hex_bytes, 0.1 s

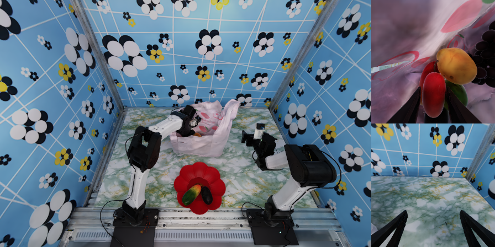R 390 726 558, 2 24 97, 100 -2 -2, 92. L 8 758 562, 14 94 31, 68 13 -72, 45. Camera 842, 0 76 65, 100 0 0

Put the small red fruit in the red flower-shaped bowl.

8008008008008008000008027FE7F37FE80580EA9B
